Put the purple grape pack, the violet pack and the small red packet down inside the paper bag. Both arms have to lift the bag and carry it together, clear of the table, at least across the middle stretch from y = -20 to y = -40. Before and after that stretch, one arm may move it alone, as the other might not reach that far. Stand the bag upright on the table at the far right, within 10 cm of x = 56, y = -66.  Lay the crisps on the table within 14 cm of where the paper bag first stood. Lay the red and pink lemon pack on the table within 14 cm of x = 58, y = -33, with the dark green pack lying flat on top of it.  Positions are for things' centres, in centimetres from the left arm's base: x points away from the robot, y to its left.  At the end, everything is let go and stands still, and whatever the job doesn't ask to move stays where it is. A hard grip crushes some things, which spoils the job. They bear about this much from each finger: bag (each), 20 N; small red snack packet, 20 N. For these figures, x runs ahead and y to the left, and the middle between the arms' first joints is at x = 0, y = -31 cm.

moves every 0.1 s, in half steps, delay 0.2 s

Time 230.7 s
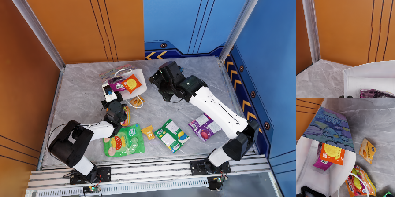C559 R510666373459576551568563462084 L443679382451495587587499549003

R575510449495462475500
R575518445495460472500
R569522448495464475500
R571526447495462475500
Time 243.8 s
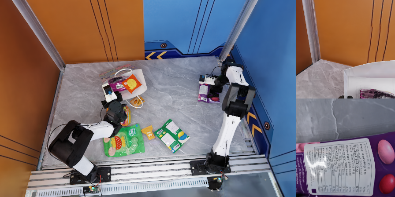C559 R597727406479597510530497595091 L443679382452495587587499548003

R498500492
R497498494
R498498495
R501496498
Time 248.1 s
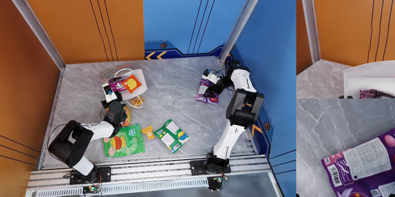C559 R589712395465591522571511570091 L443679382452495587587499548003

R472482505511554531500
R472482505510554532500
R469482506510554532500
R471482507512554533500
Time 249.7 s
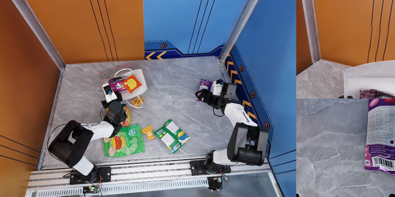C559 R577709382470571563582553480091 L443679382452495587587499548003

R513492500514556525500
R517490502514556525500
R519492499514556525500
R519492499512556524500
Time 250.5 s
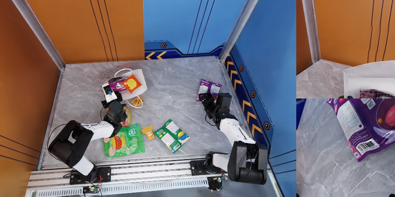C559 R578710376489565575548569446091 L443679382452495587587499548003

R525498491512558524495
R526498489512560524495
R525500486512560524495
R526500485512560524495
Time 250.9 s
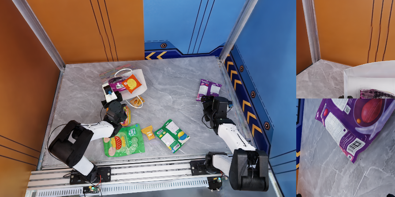C559 R580711373501564577525574437084 L443679382452495587587499548003

R527502483510560524495
R527506478509560525495
R529518488507556522495
R532530499506550519495
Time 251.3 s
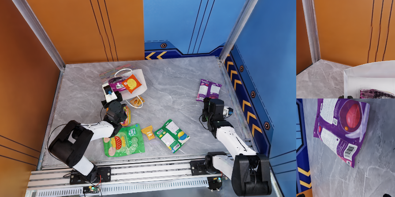C559 R581711370513563577499578437077 L443679382452495587587499548003

R531536514503536511495
R526532523506524506495
R522518530510514503495
R518508530512510499495
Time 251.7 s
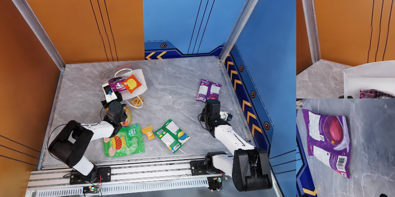C559 R584716370521566572482575436070 L443679382452495587587499548003

R517504527512508499495
R513502527512506499495
R514502528510506498495
R513502527510504498495
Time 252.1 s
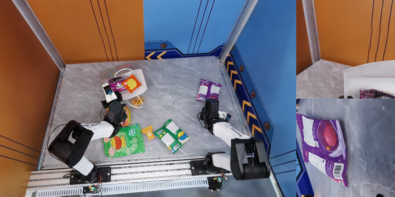C559 R585719373523566572480575437063 L443679382452495587587499548003

R513500527510504498495
R509492525513502498495
R506488523513502498495
R505486521512500499495
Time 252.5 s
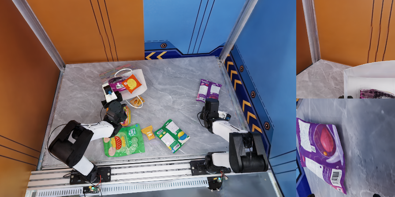C559 R586722374524566571479575437057 L443679382452495587587499548003

R505488516510500498495
R506490514508500498495
R504492514508500498495
R505492512506500497495
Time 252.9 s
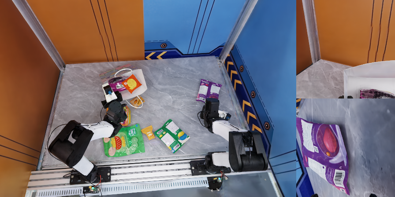C559 R586721375523565572479576439050 L443679382452495587587499548003

R502494508504500497495
R503496504503502499495
R502498501501502498495
R502500501500502500495
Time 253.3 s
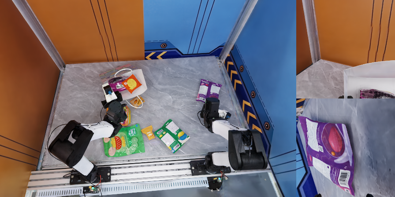C559 R587720377524563574480578441043 L443679382452495587587499548003

R503502499498502499495
R503502499498502499495
hold
hold
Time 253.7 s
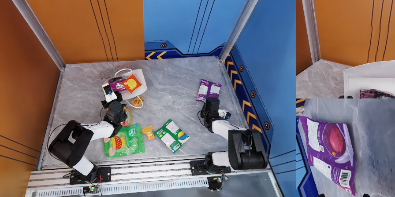C559 R587720377524563574480578441036 L443679382452495587587499548003

hold
hold
hold
hold
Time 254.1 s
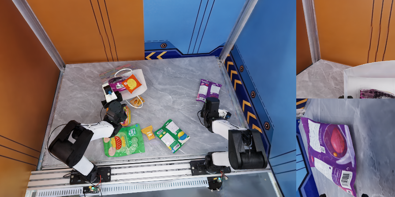C559 R587720377525562574480578441035 L443679382452495587587499548003

hold
R508516518500498500500
R515530540500496500500
R517534548
R508520548506492501500
R500502546512492502500
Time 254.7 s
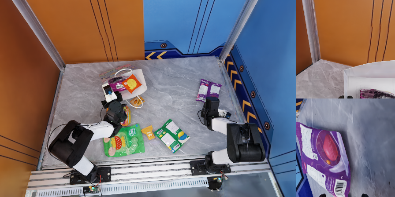C559 R590726380526566570479575437035 L443679382452495587587499548003

R500500543512492502500
R502504539511494501500
R502508535509494500500
R498504524506494501500
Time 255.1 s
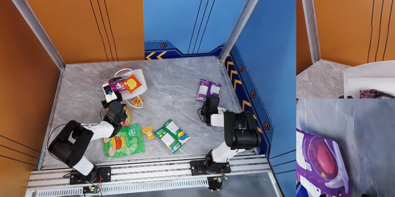C559 R591729385525565572479576439035 L443679382452495587587499548003

R496504512504494502500
R497504501502494501500
R496504500
R496504500500494500470
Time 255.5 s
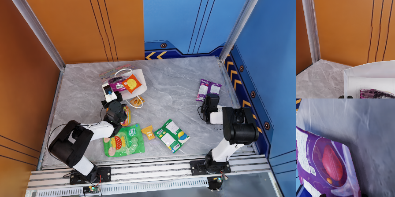C559 R591729388525563574479578441035 L443679382452495587587499548003

R494504499499494502470
R496504498499496502486
hold
hold
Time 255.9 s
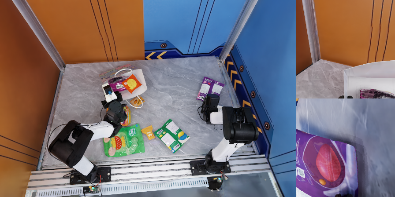C559 R591730388524563574480577440004 L443679382452495587587499548003

hold
R502496501
R501494503
R501494503
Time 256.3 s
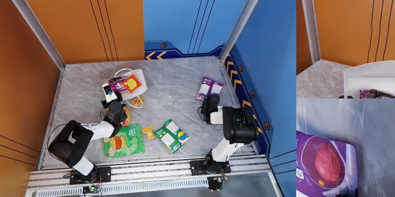C559 R591730388523564573480577439003 L443679382452495587587499548003

R501494503
R501494503
R501494503
R501494503
R501494503
R501496503
R502460501
R502426501
R502394501
R502382505
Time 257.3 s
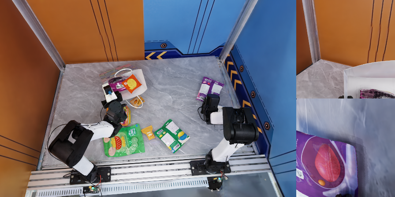C559 R591727387523564574480577440003 L443679382452495587587499548003

R502426501
R501478489488500501500
R501516485484500500500
R500520487487502500500
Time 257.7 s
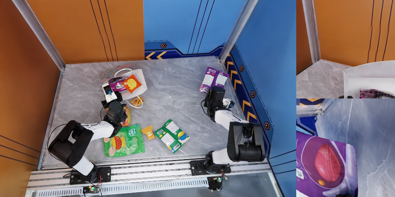C559 R591710390523558578481581445003 L443679382452495587587499548003

R501510494493500501500
R502504496
hold
hold
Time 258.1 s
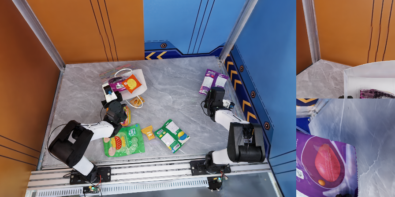C559 R591712388523562575481578441003 L443679382452495587587499548003

R500496504
R500494504
R501492507
R500494504
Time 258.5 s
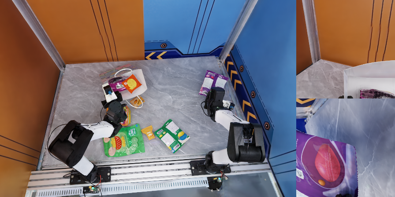C559 R591713387523563574480577440003 L443679382452495587587499548003

R500496504
hold
hold
hold
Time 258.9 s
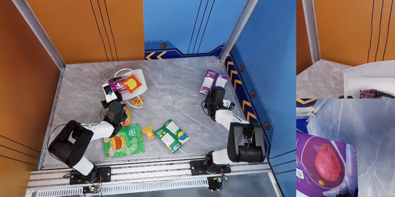C559 R591712388523563574480578440003 L443679382452495587587499548003

R472486492496492500500
R447472485491484500500
R428458477489478499500
R433458478491480500500
R434466471488480498500
R433476464481480497500
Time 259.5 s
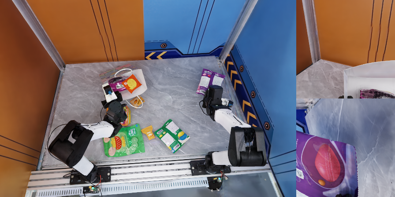C559 R583706387517564575485577438003 L443679382452495587587499548003

R422474458479478498500
R440474463483482498500
R443472463483484498500
R440474459481484497500
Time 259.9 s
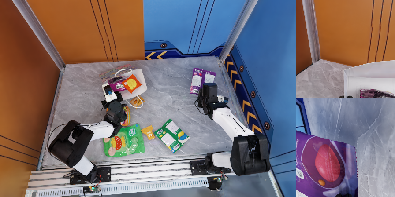C559 R572700384508568573494573432003 L443679382452495587587499548003

R426470456480480499500
R444474461485484499500
R447474460485486499500
R444476456483486498500
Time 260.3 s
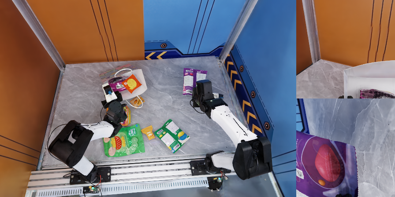C559 R561694381500572569503569428003 L443679382452495587587499548003

R427472454480482499500
R444478461485486499500
R447486460483488498500
R446494457480488496500
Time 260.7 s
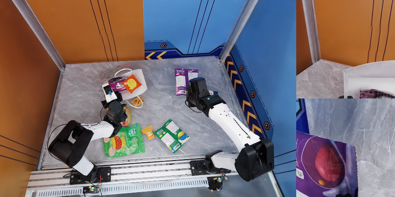C559 R550687377493575566510567426003 L443679382452495587587499548003

R431488456478484495500
R445490464482488495500
R448490461482490495500
R446494457480490494500
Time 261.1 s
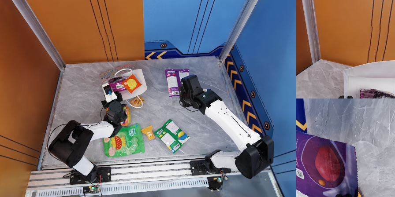C559 R539682373487578561517562424003 L443679382452495587587499548003

R433490455480486494500
R448494461483490493500
R451494460483490493500
R447494458481490492500
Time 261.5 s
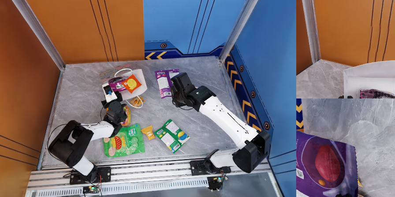C559 R528678369482581556524559423003 L443679382452495587587499548003

R433490455481486492500
R449494459483488493500
R452496458483490493500
R451496456481490492500
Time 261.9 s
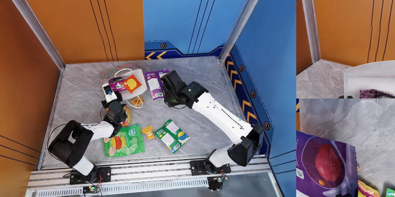C559 R517674366477583551531555423003 L443679382452495587587499548003

R434490453481486492500
R448496456481488492500
R453498457482488491500
R453498457481488490500
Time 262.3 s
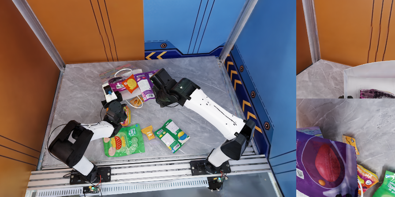C559 R506669362473585545537552423003 L443679382452495587587499548003

R439494454481484490500
R458504459482488491500
R471518469483492489500
R476528481484494487500
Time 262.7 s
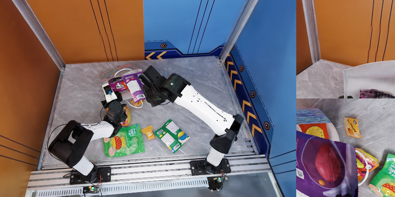C559 R494665359469586539543550425003 L443679382452495587587499548003

R475538500488496489500
R476550512490496490500
R482560520490498488500
R480558533494496490500
